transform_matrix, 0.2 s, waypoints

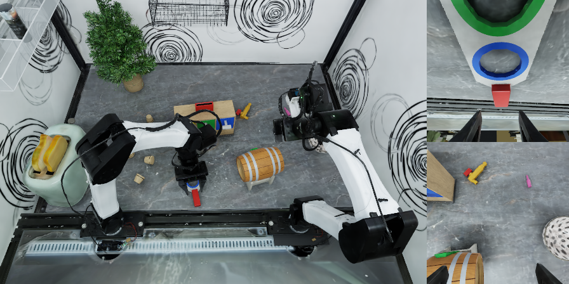R 250 -265 200, 50 8 -86, 15 -99 0, 94. L 107 42 46, -49 -10 -87, 21 -98 0, 41. Camera -199 -8 881, 51 -2 -86, -2 -100 1
right matrix: 0.852 0.151 0.501 0.250 0.128 -0.989 0.079 -0.265 0.507 -0.003 -0.862 0.200; gripper: 0.094
left matrix: 0.847 0.208 -0.489 0.107 0.182 -0.978 -0.101 0.042 -0.500 -0.004 -0.866 0.046; gripper: 0.041

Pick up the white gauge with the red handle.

right matrix: 0.854 0.151 0.498 0.251 0.131 -0.988 0.076 -0.264 0.504 0.000 -0.864 0.200
left matrix: 0.848 0.210 -0.486 0.107 0.182 -0.978 -0.105 0.042 -0.497 0.001 -0.868 0.045; gripper: 0.040
